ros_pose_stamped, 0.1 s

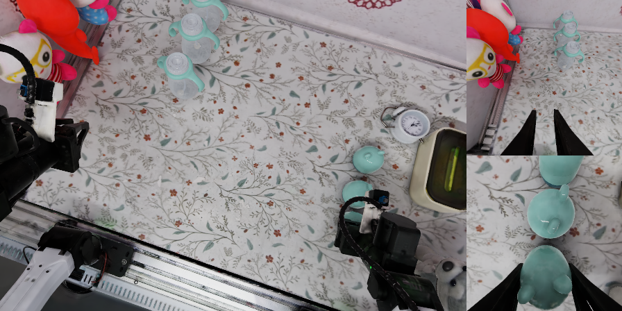R 248 -272 41, 43 4 -90, 13 -99 1, 66. L 236 333 237, 71 6 -71, 8 -100 0, 27. Camera 156 7 762, 22 6 -97, 31 -95 1
right_pose: {position: {x: 0.2483, y: -0.2723, z: 0.0414}, orientation: {x: -0.973, y: -0.065, z: -0.219, w: 0.007}}
right_gripper: {position: 0.0659}
left_pose: {position: {x: 0.2357, y: 0.3333, z: 0.2370}, orientation: {x: -0.923, y: -0.036, z: -0.383, w: 0.016}}
left_gripper: {position: 0.0273}

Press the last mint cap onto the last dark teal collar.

right_pose: {position: {x: 0.2370, y: -0.2715, z: 0.0310}, orientation: {x: -0.976, y: -0.068, z: -0.204, w: 0.014}}
right_gripper: {position: 0.0255}
left_gripper: {position: 0.0282}
